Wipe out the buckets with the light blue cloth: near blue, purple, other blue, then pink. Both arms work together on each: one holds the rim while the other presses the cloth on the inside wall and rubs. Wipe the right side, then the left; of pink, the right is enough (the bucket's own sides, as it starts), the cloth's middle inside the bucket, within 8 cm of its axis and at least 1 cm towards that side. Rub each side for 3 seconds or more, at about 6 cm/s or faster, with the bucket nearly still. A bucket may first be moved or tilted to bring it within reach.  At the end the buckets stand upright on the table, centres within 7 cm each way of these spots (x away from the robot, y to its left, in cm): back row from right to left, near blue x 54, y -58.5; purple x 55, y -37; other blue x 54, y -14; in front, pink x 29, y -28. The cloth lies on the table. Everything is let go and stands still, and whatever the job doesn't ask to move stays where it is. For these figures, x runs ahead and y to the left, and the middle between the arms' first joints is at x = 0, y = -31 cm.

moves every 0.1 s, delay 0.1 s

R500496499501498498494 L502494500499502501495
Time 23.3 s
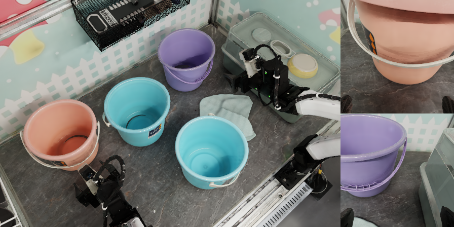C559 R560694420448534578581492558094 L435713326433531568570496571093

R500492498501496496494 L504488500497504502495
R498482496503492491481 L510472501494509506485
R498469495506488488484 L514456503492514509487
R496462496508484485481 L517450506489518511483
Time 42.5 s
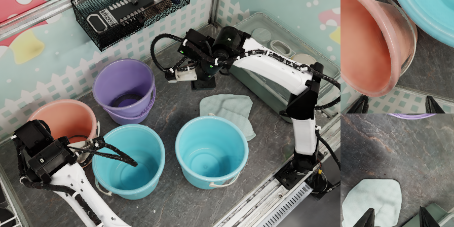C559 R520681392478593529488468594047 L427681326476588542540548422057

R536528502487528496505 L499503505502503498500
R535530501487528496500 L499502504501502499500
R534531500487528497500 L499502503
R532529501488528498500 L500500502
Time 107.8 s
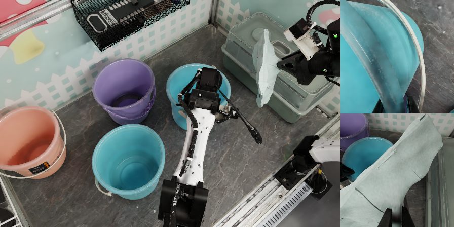C559 R576643381443562554569499573009 L523695373501590544491544411017

L502475538512506496490
L503476537512506496490
L504476531512504496490
L504478526512504497490
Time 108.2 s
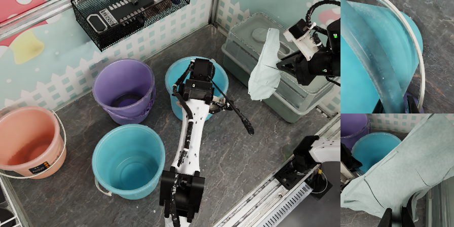C559 R576643381443563553568499573009 L521695381503589545488545411017

L504479523512503497490
L504480525512503497490
L504482526512503496490
L504483526512503496490
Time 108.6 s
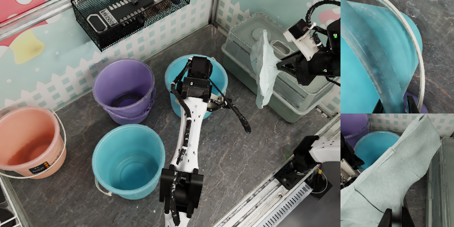C559 R576644381443563553568499574009 L520696383504589545486545412017

L504484525511502497490
L504485526511502497490
L504485525511502497490
L505485521511502497490
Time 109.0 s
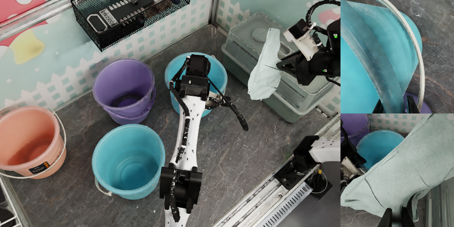C559 R576643381443562553568499574009 L520696386505589546485546412017

L505485520511501497490
L505485520511501497490
L505485520511501497490
L505485520511501497490
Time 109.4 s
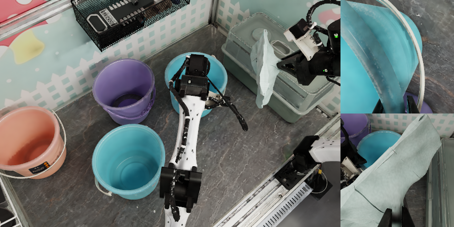C559 R576643381443562553568499574009 L520696386506589546485546412017

L505485520511501497490
L505485520511501497490
L505485520511501497490
L505485520511501497490
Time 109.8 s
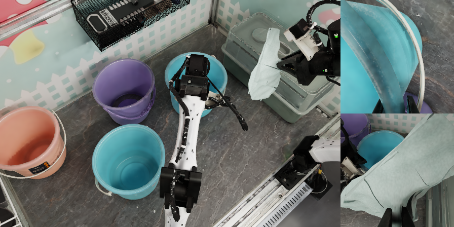C559 R576643381443562553568499574009 L520696386506589546485546412017

L505485520511501497490
L505485520511501497490
L505485520511501497490
L505485520511501497490
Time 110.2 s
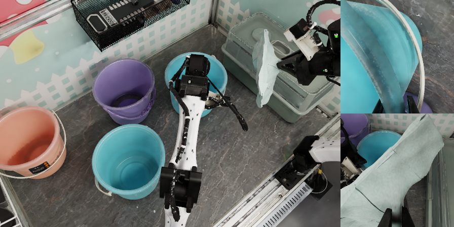C559 R576643381443562553568499574009 L520696386506589546485546412017

L505485520511501497490
L506488520511501497490
L506492520511501497490
L506495520511501497490
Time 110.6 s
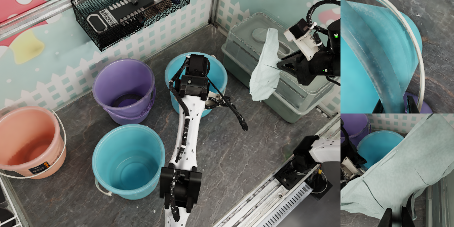C559 R576643381443562553568499574009 L520696386506589546485546413017

L506497520510501497490
L507499521510501497490
L507502522509501497490
L507503521509501497490
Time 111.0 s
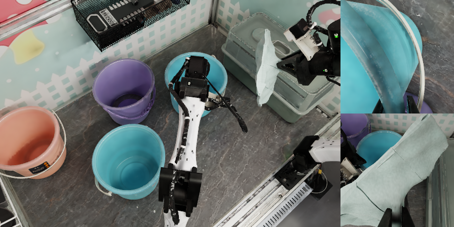C559 R576643381443562553568499574009 L520696385506588547485547413017

L507504522509501497490
L506503521508501498514
L507503521508501498509
L506503520507501498506
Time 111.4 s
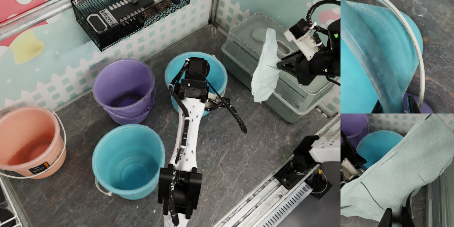C559 R576643381443562553568499574009 L520698386506588548485548414023

L506492518509501497500
L506479520512501497500
L506478520512500497500
L505479518511500497500
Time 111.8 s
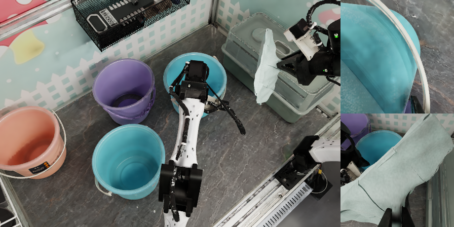C559 R576643381443562553568499574009 L520703387506589546484546413025

L505480518511500497500
L505482518510500497500
L505485523512500497500
L506486528514500497500
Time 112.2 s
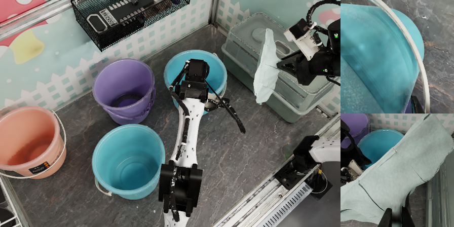C559 R576643381443562553568499574009 L521701389507586550485551415025

L507487533516500497500
L507490535516500497500
L507492536516500497500
L507493536516500497500
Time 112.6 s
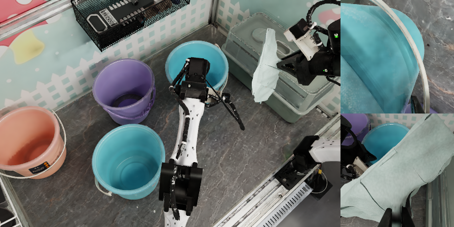C559 R576643381443562553568499574009 L522700397509580559485560421025

L507490536517500497500
L506486534517500497500
L506484529516499497500
L505485526514499497500
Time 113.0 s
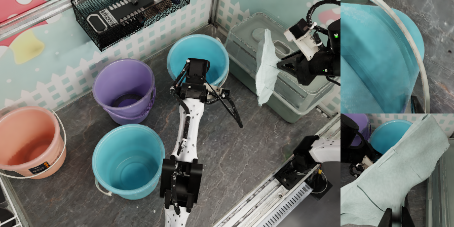C559 R576643381443562553568499574009 L523701404510574566486567427025

L505485523513499497500
L504487521512499497500
L504487520511500497500
L504486518511499497500
